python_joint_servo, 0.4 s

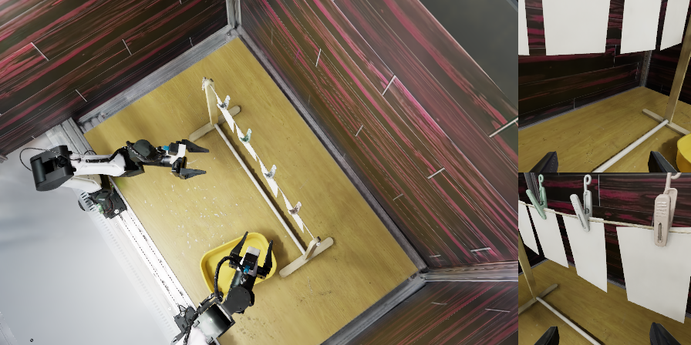R joints 6 59 65 -13 -29 -3, 326 -185 397, 81 57 -12, 57 -82 -1, 63. L joints -17 73 24 53 23 -4, 338 127 238, 76 -65 6, -65 -75 5, 64. Camera 261 -276 1675, 13 19 -97, 82 -58 0
right.servo_j([0.107, 1.022, 1.128, -0.229, -0.502, -0.049])
right.gripper.move(0.063)
left.servo_j([-0.298, 1.274, 0.417, 0.924, 0.400, -0.074])
left.gripper.move(0.064)

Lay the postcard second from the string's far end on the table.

right.servo_j([0.132, 1.069, 1.247, -0.304, -0.558, -0.065])
left.servo_j([-0.299, 1.367, 0.494, 1.057, 0.550, -0.099])
